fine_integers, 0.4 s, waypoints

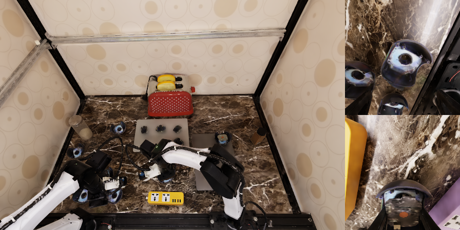R 200 -24 48, 0 2 -100, 95 30 1, 41. L 122 243 83, -1 1 -100, -99 -17 1, 92. Camera -110 -72 903, 61 0 -79, -4 -100 -3
20007,-2410,4790,-18581,-25234,-285,4126,12227,24252,8262,-23988,20273,202,9223

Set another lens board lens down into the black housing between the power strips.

20060,-2499,4202,-18641,-25201,-247,3062,12232,24250,8266,-23984,20280,177,9250
